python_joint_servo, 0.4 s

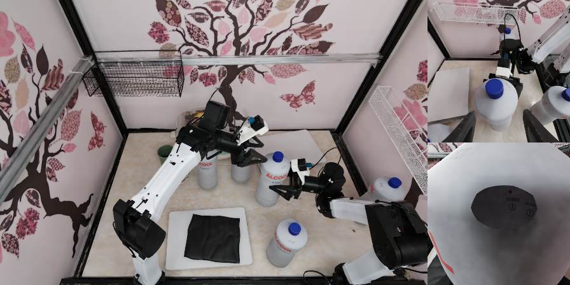R joints 6 90 32 56 -71 0, 311 -110 219, 22 98 0, 97 -22 -3, 77. L joints -31 102 111 -48 50 31, 309 -46 370, 1 -91 -42, -100 -3 2, 54. Camera -128 87 918, 66 1 -75, -1 -100 -2
right.servo_j([0.108, 1.569, 0.561, 0.985, -1.239, -0.003])
right.gripper.move(0.077)
left.servo_j([-0.550, 1.784, 1.934, -0.840, 0.876, 0.533])
left.gripper.move(0.054)

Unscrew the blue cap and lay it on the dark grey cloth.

right.servo_j([0.110, 1.582, 0.570, 0.988, -1.245, -0.005])
right.gripper.move(0.037)
left.servo_j([-0.553, 1.787, 1.932, -0.831, 0.871, 0.528])
